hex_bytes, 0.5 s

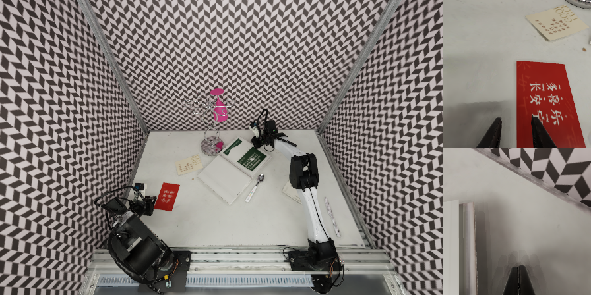R 180 852 740, -43 71 56, 80 1 61, 0. L -350 829 359, 19 59 78, 98 -12 -14, 32. Camera 881, -1 78 63, 100 1 0

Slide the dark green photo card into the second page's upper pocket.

7F07208238218127DAFFF8038007FD8028027EFA9A
